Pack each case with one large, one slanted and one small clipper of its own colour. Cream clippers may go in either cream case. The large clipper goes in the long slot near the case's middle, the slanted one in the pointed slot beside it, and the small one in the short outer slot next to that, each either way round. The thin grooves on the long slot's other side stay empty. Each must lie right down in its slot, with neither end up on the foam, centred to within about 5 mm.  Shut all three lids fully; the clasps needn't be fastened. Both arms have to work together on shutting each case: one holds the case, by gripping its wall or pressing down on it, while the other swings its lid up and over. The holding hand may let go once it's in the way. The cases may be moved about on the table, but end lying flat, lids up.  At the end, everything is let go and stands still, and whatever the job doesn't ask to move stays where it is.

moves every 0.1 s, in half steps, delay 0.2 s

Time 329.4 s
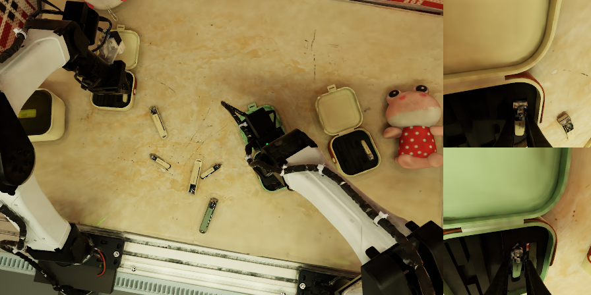C580 R538684274525597507590474534017 L440685322527596495596473492011

R447418499500442510500 L498508500
R426426494496412513500 L502510500
R401450489488380514511 L502510500
R387468489484358515511 L500510500
R377476491480344514507 L496510503
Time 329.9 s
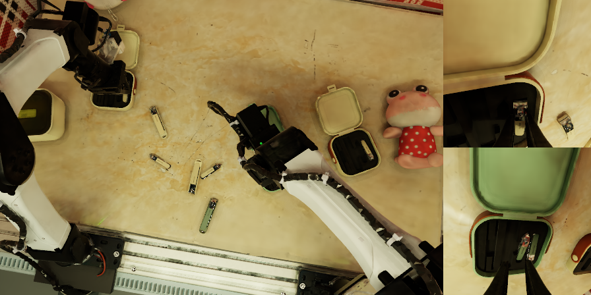C580 R531675274519597511579478557019 L440685322527596495596473493011

R373484491478336512500 L496510503
R372494489475336506500 L496510501
R379498482474338500500 L498510500
R403500476475360498500 L498510500
R425502474479382497500 L498510500
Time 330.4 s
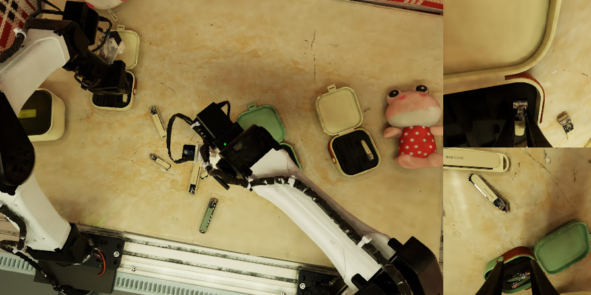C580 R510672275504599511513488598027 L440685322527596495596473493011

R461514472483418497500 L496510501
R480526477485446496500 L496510501
R492524479489468498500 L496510501
R493518483492480499500 L496510501
R491508485494488503500 L498510500
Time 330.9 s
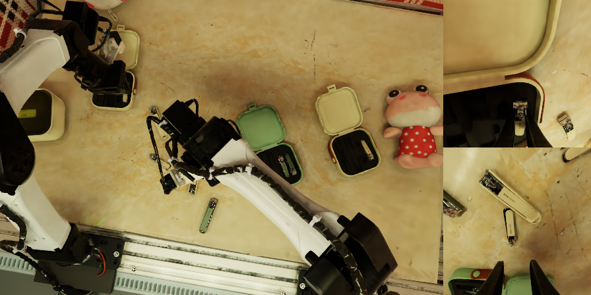C580 R496675274502600503450498587027 L440685322527596495596473493011

R491504485494492503500 L498510500
R493504483494492503500 L498510502
R493504485494494503500 L496510501
R493504483494494503500 L496510503
R494500487494494503500 L496510501
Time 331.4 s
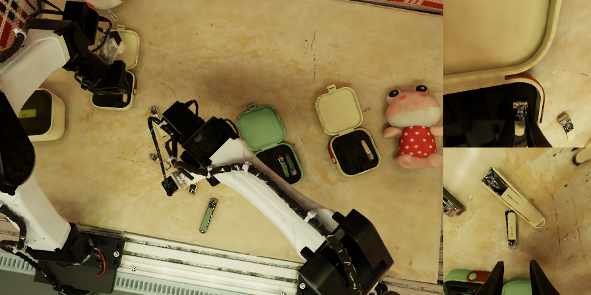C580 R496677274502600502445500584027 L440685322527596495596473493011

R494498491 L496510503
R497498496 L496510501
L498510500
L498510500
L498510500
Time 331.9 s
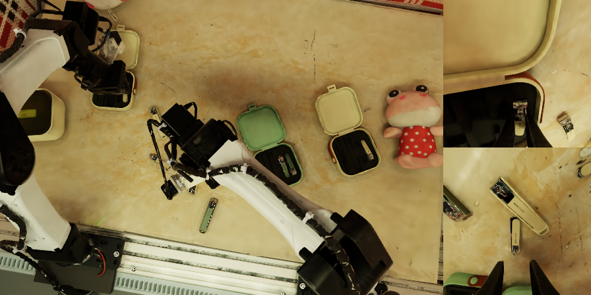C580 R495677272501600499443501582027 L440685322527596495596473493011

L496510501
L496510501
R500506498500504498500 L496502501
R495512497502508498500 L498494500
R493530493502510498500 L498482500
R493548493502512498500 L498468500
R495554497502510498500 L496468503
R498550502502508498500 L496470503
R497534507504506501500 L500470502
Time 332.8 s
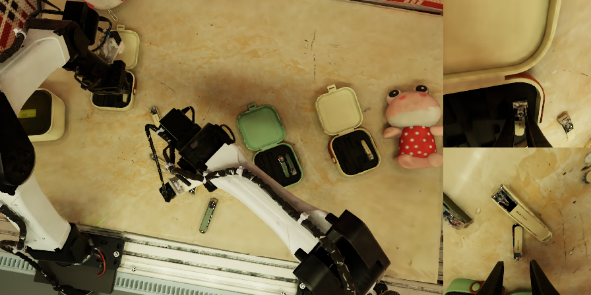C580 R494680270501600498444502583027 L440685322526596495596474493011

R495522507504506501500 L504470501
R497516507504506501500 L504470501
R497512507 L506470501
R499512504 L506470501
R500512502 L506470501
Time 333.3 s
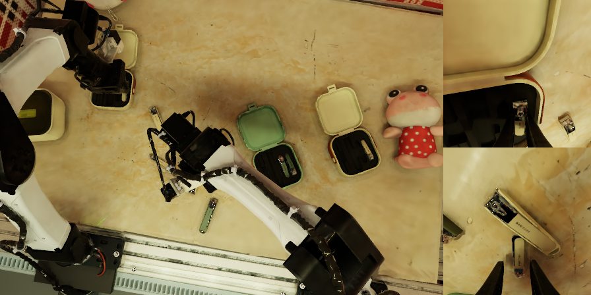C580 R494685270501600499446502584027 L439685323525597496597475493011

R502512502 L506470501
R502510502 L506470501
R500506502 L506472501
R500504502 L506478499
L504482499
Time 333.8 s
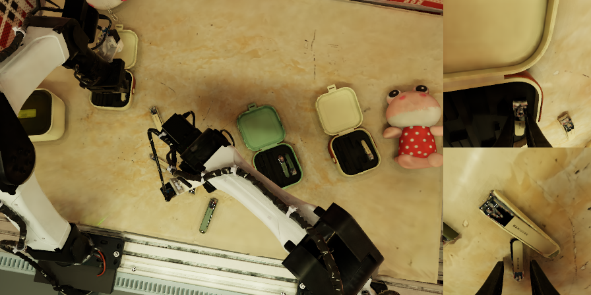C580 R494686270501600499447501585027 L439684323524597495597476493011

L504482501
L503484504
L503484506506500497490
L503486506506500497490
L503492504
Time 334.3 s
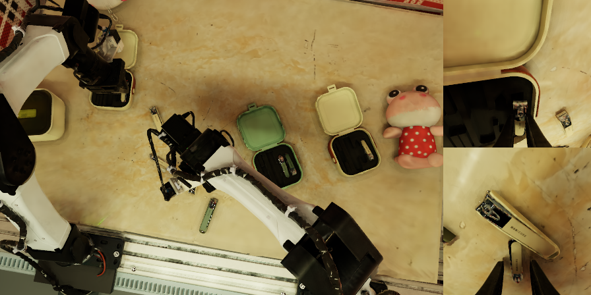C580 R494686271501600500448501585027 L439683322524597494597476493011

L503498504
hold
hold
hold
hold
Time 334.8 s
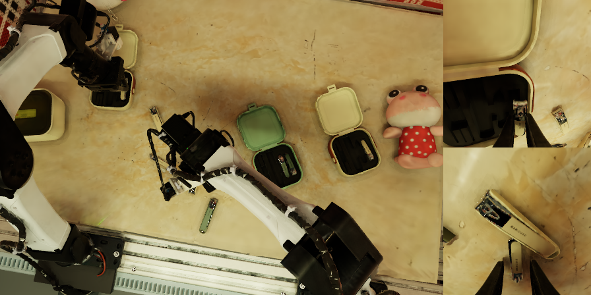C580 R494686271501600500448501585027 L440681323525597496597475493011

hold
L498504498
L498504498
L498504498
L500504498
R502500500500500500478 L493510495
R502500500500500500478 L489516494
R500496500500500500490 L491522493
R500494500 L493526493
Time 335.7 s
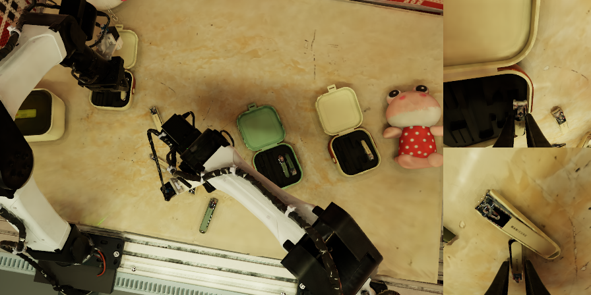C580 R494686271501600500448501585013 L440681323525597496596475493011

R500472500 L493524495
R500448500 L493522497
R504420501500502500490 L493518495
R505396507503506504490 L495516495
R528406511505518505490 L495516495
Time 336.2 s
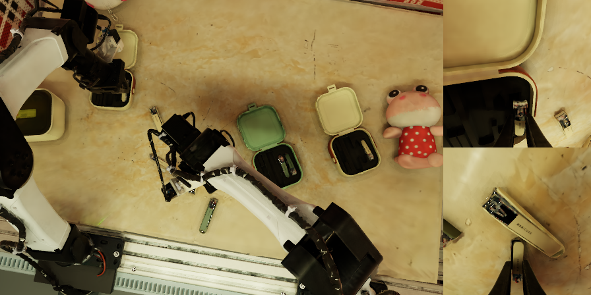C580 R495685270503600498448503585011 L440683322525597497596474492011

R553420511507530507490 L495516493
R586438516511548506490 L495516493
R613456521513562506490 L495514493
R631466530517578507490 L495512497
R639468539524588508490 L498510498
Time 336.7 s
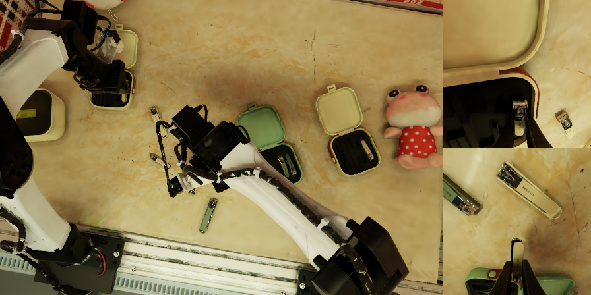C580 R500676270503600498457503590011 L440683322525597497596474492011

R646466546530596507490 L500508498
R648466548531598505490 L500506498
R650470549533600502490
R652474549530600499490
R656476546530600495490
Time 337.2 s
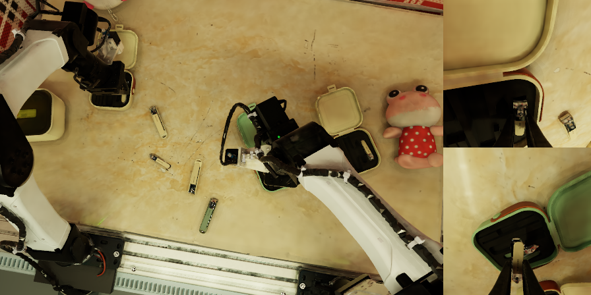C580 R535674273506600503516496599011 L439685322525597496596474492011

R660476546529598493490
R653474543527594491490
R649472539527590489490
R624474536522576488490
R608474536520564488490
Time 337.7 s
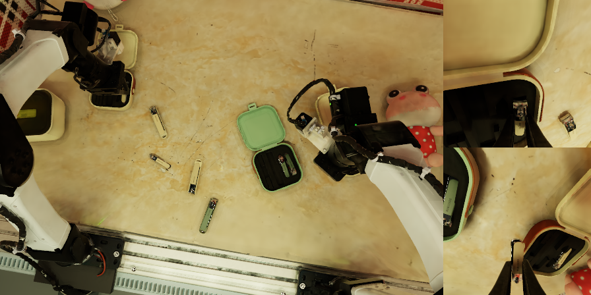C580 R568674277514599505572486568011 L439685322525597496596474492011

R577488537518548489490
R559504535515536491490
R537520528513522494490
R525528526513514496490
R516520522513508496490
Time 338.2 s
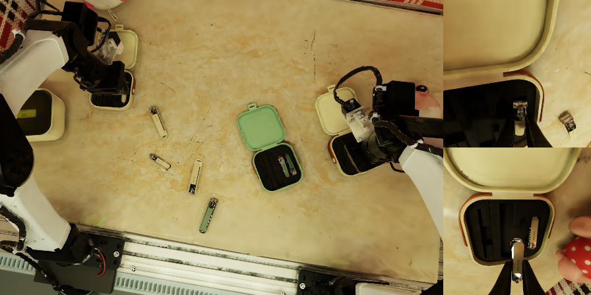C580 R584675279521598503589480540011 L439685322525597496596474492011

R514510520511506496490
R512496522511506496490
R512492520511506496490
R511490518510506496490
R513490516510504496490
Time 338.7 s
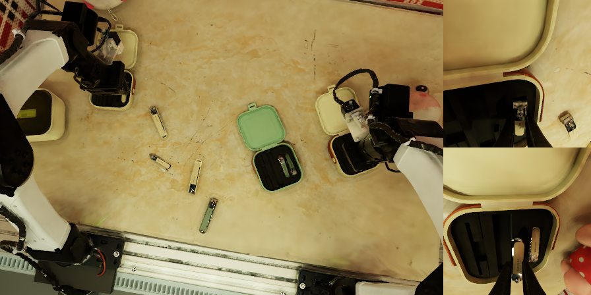C580 R585680280522598503590478537011 L439685322525597496596474492011

R513490514510504496490
R511490514508504497490
R508492511506502497490
R505492507
R503494506
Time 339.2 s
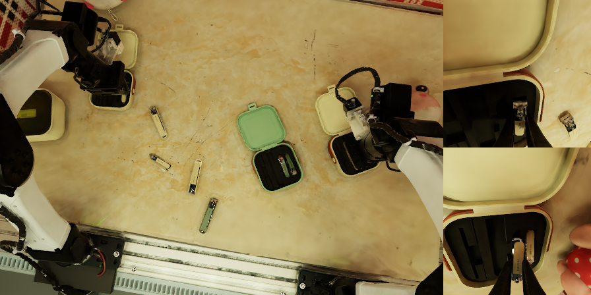C580 R586680282523597505591476535011 L439685322525597496596474492011

R501494504
R501494504
R500494502
R498494502
R498494502
R500494502
R498494502
R498494502
R500494502
R500496502
hold
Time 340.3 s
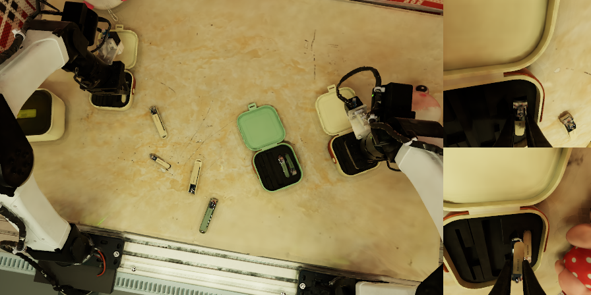C580 R587680282524597506591475534011 L439685322525597496596474492011

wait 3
R502508500 L498502498
R504514499 L493502497
R504520499 L491502497
R502526498 L491504495
R501530494 L497506494
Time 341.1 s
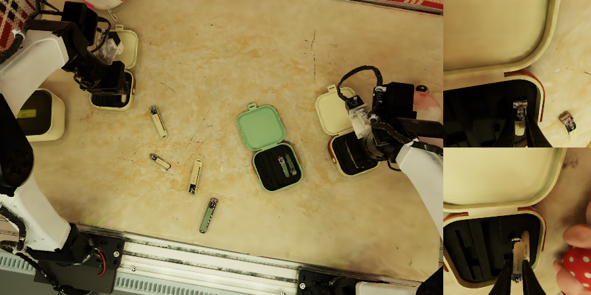C580 R587679283524597507591475533011 L439685322525597496596474492011

R500532490 L501508494500502502490
R500532488494500501490 L505508493
R498530486494500501490 L505510493
R499528484492500501490 L503510493
R499528484492500501490 L501510494
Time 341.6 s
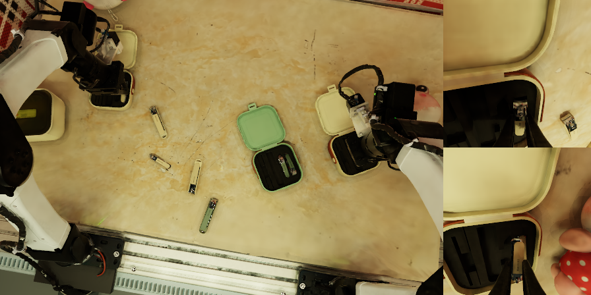C580 R587679284524596510591474532011 L439685322526597496596474492011

R499526484492500501490 L501510496
R498524486492500501490 L501510494
R498520490494500501490 L501510494
R499512496 L499510494
R500504498 L501510494
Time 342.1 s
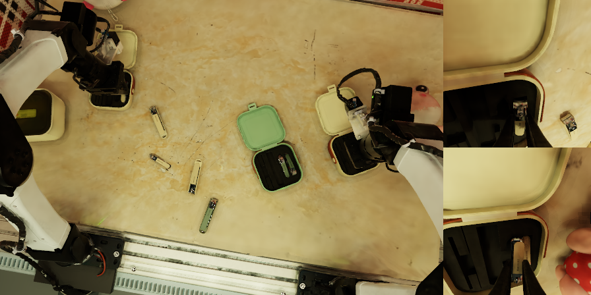C580 R587682283524597508591474533011 L439685322526597496596474492011

L501510494
L501508494
L501510494
L501510494
L501508494
L501508494
R494500499 L501510494498500502514
R488498500 L501510494498500502506
R487498498 L499504494
R487498496 L499496494
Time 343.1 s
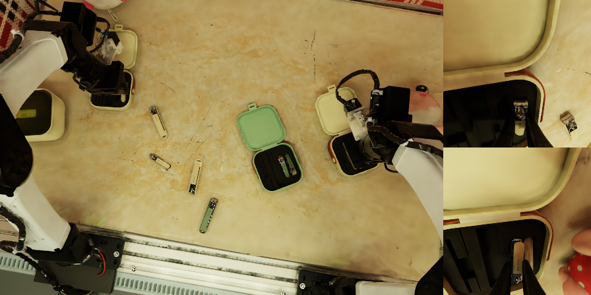C580 R587683282524597507591475533011 L439685322525597496596474492016

R487500496 L497482494
R489500496 L493468495
R491502495 L498444490500496502500
R493502497 L502420486501492504500
R495504497 L518410462503472508500
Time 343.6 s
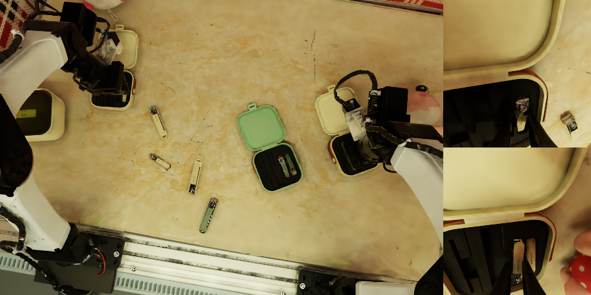C580 R587683282524597507591475534011 L438685322525597495596475493017

R499504496 L533406444508454511500
R500504498 L553424408505430515512
R502504498 L562452390503412520512
L564472386500396522507
R498504498 L562478390500388522500
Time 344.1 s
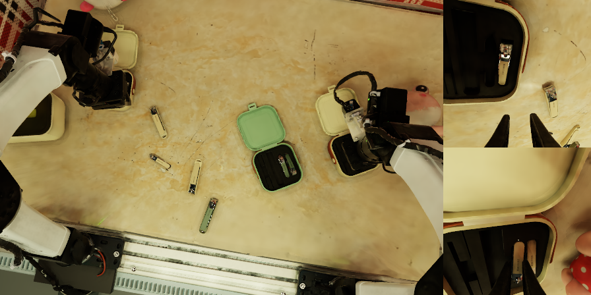C580 R587684282524597507591475533011 L444675308518598497598482513024

R498504498 L556476399499384520500
R498502498 L550476402499382520500
L537486419499396516500
L523496431496412513500
L503512457497436509500
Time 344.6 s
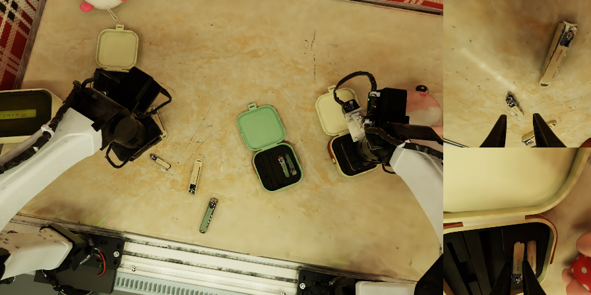C580 R587684282524597508591475533011 L459674284505600499578497563028

L494522477501456506500
L493514495505474503500
L497504505506486501500
L501494508506492501500
L499494504
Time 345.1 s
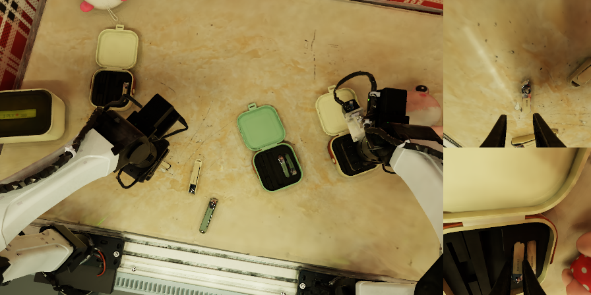C580 R587684282524597508591475533011 L460679276500600497554503584028

L498492500
L496494499
L496494499
L496494499
L498494498
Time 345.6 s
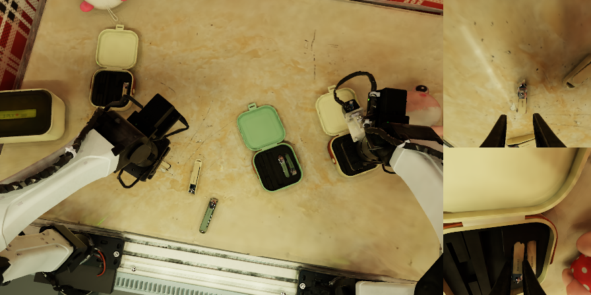C580 R587684282524597507591475533011 L461679277500600498552501585028

L498494498
L498494498
L498494498
L500494500
L500494502
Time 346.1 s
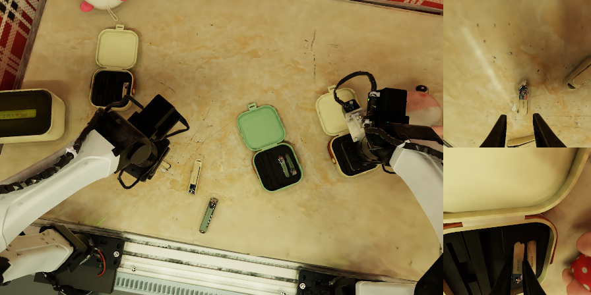C580 R587684282524597507591475533011 L460679277499600499552502585028

L502494502
L503494504
L503496504
L503498504
R500500500500500500514 L505498503
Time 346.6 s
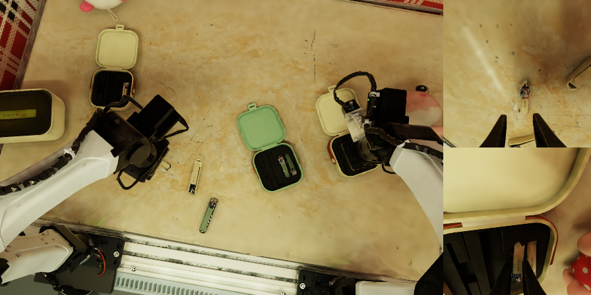C580 R587684282524597507591475533011 L460678277499600498552502585028

R500500500500500500506 L505498505
R498494500 L509504507502496498500
R498488500 L514512508502494498500
R496474501 L513530506500494498500
R494460503 L513544506500494498500
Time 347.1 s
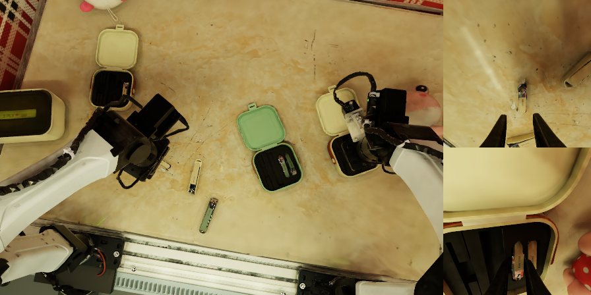C580 R587684281524597507591475533017 L460678277499600499551501586028

R489436504 L509552503
R481416505506502501500 L504552497
R462414502509506503500 L501542494
R446424493509512503500 L501534496
R416448474505520505517 L501528494
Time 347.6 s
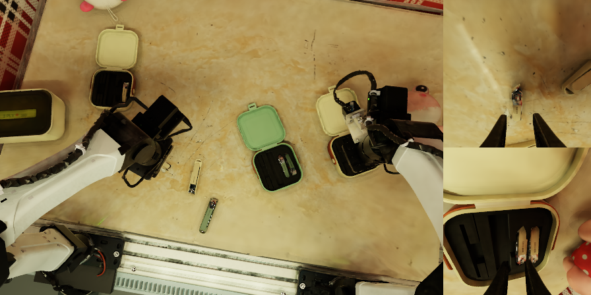C580 R586681279523597502591477533017 L462682279500600500549500587028

R398466461501526508517 L499524492
R374472453504534510510 L496524490
R361476445504540511500 L496524490
R351478436504546513500 L496524489
R348482431505552515500 L496520490
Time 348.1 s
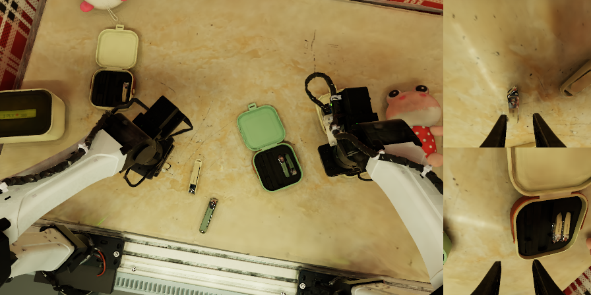C580 R566674274521598501595479525033 L463683279502600501549498587028

R348482429505554515500 L499510494
R346482433505556517500
R345480437507558517500
R342482444507558517500
R345486446505556515500
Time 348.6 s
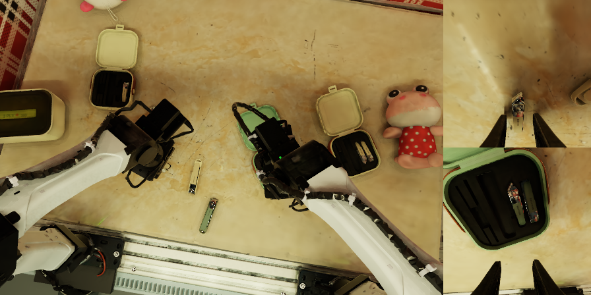C580 R534673260514599497599487504033 L462686278500600500549500587028

R351490446505554515500
R369490456504550513500
R384488463506546513500
R409490477506538511500
R426494484506530509500
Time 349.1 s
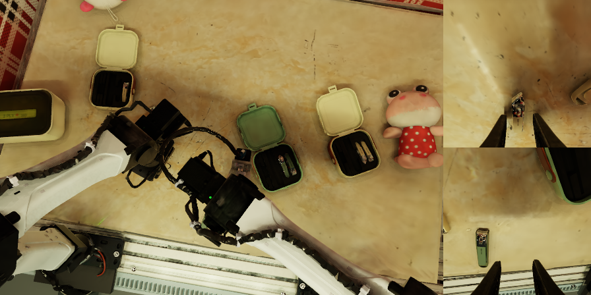C580 R505673248506600497597494479033 L462686278500600500549500587028

R448506495506522509500
R464520500505514507500
R474520504505508507500
R483520505505504505500
R489512504
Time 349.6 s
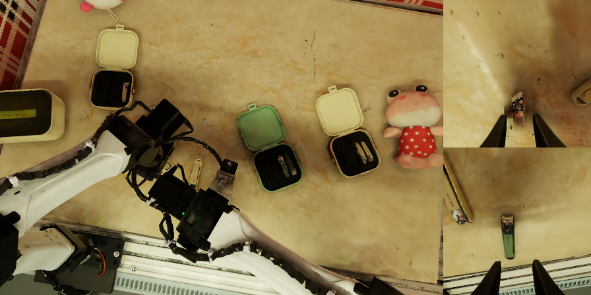C580 R495674244502600498593497465033 L462686278501600499549500587028

R489504504
R490500502
R490500502
R492500501
R492500501
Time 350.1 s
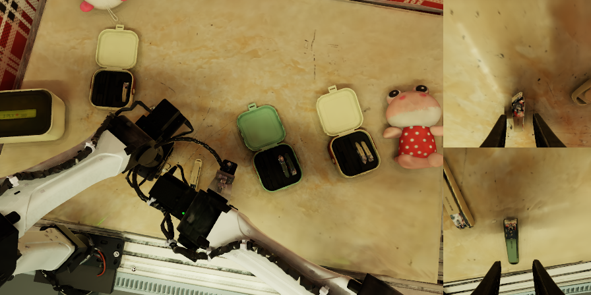C580 R494676245501600499593499462033 L462686278501600499549500587028

R494500501
R496500501
hold
hold
hold
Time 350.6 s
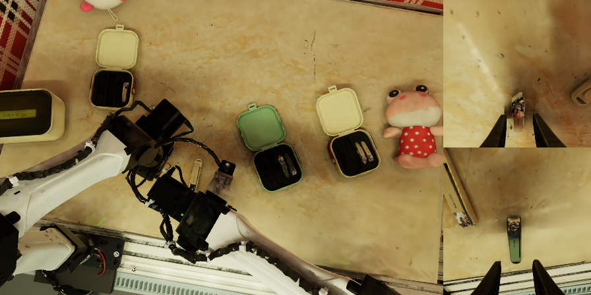C580 R493676244500600499593500463033 L462686278501600499549500587028

hold
R500508500 L500500500500500500478
R498516498500498498500 L500500500500500500478
R498532498 L500498500500500500490
R497544496 L500496500
R498544498 L500472500
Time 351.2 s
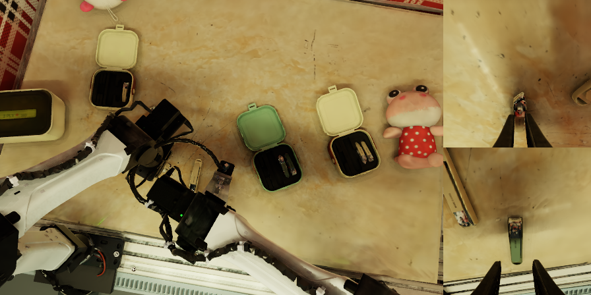C580 R493677244500600499593500463033 L462686278500600499549500587011

R496534501 L500448500
R492520503 L496420511502506498490
R494512503 L498396527507512495490
R496506503 L481410554510532490490
R498504500 L458436572510550490490
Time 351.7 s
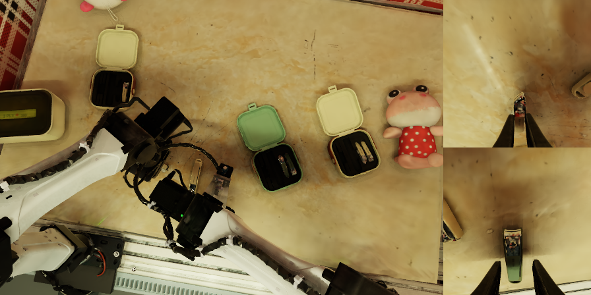C580 R493685244501600499593498464033 L462681277499600498550503587011

L434466599512572490490
L429478616516592485490
L434484633519608481490
L437490643518618477490
L443490644518620473490
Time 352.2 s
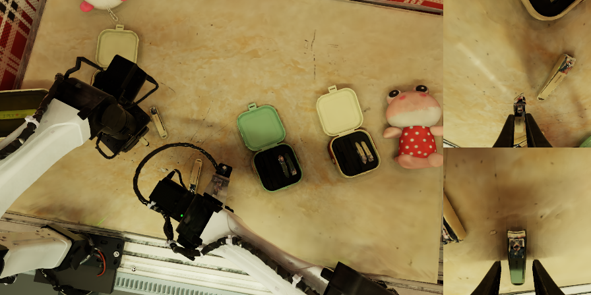C580 R492685244500600499593499464033 L452672291505600501569496573011

L445486641517620471490
L454492611516606475490
L464500583512590478490
L483518543507566485490
L494532525506544487490
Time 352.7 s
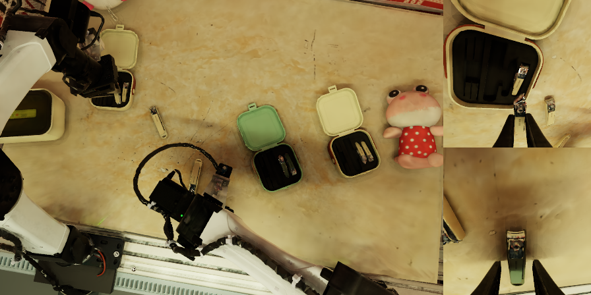C580 R492686244501600499593499464033 L436673319520598498597481516011

L502526512507528491490
L504516513507516493490
L505508515509510494490
L503506518507504495490
L503504516507502495490
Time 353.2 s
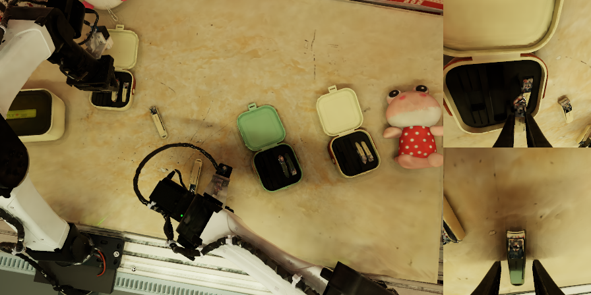C580 R492686244501600499593499464033 L435678321523597492597476494011

L503504518507502495490
L503502518507502495490
L503502516507502495490
L502502514505502495490
L502502510
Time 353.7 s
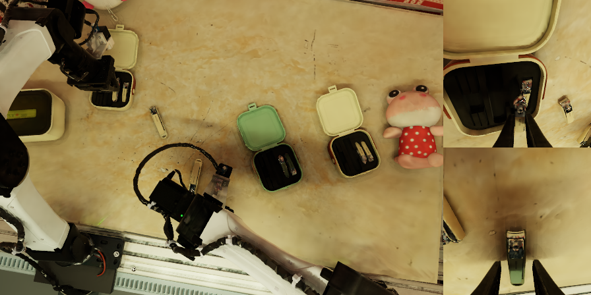C580 R492686244501600499593499464033 L435678322524597493597476493011

L499502506
L497500505
L496498503
L496496503
hold
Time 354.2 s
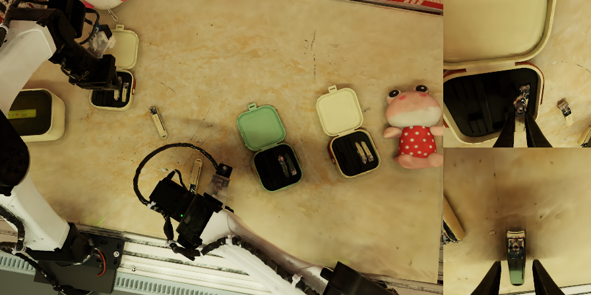C580 R492686244501600499593499464033 L436679323526596494596474491011

hold
hold
hold
hold
L501498504
L501498504
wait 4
R500500500500498500476 L498510498
R500500500500498500476 L496518499500498502490
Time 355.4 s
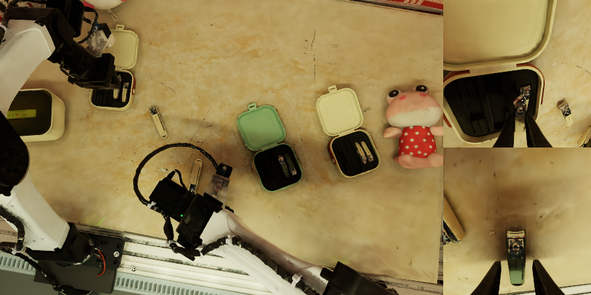C580 R492686244501600499593499464033 L435679323526596495596474492011

R500498500500498500487 L497524496
R500496500500498500492 L497530494
R500472500500498500492 L496530489
R500450500500498500493 L496526489
R510422509500494498490 L496518489
